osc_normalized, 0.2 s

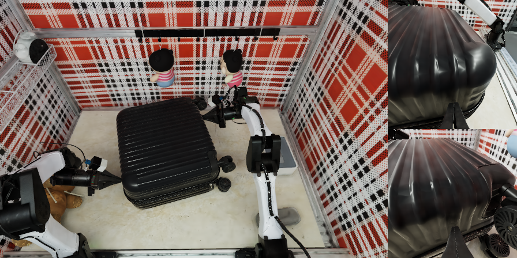R 535 -115 168, 6 96 -28, 100 -5 4, 0. L 236 207 168, 7 -94 -32, -99 -10 5, 0. Camera -122 -67 885, 64 0 -77, -1 -100 -1

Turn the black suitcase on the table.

[0.002, -0.005, 0.001, -0.003, -0.004, 0.003, 1.00, -0.001, 0.001, 0.003, 0.005, -0.008, 0.001, 1.00]
